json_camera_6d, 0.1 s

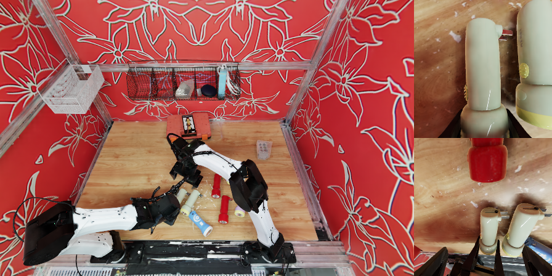R -105 202 852, -28 70 66, 89 44 -9, 91. L -156 328 850, 22 22 95, 91 31 -28, 45. Camera 882, -1 -64 -77
{"right": {"position": [-0.105, 0.202, 0.852], "rotation": [0.357, -0.560, 0.748, 0.891, 0.444, -0.093], "gripper": 0.091}, "left": {"position": [-0.156, 0.328, 0.850], "rotation": [0.357, -0.925, 0.129, 0.909, 0.312, -0.277], "gripper": 0.045}}

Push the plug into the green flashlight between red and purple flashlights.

{"right": {"position": [-0.105, 0.202, 0.852], "rotation": [0.357, -0.560, 0.748, 0.891, 0.443, -0.094], "gripper": 0.091}, "left": {"position": [-0.158, 0.327, 0.853], "rotation": [0.348, -0.928, 0.133, 0.916, 0.306, -0.260], "gripper": 0.028}}
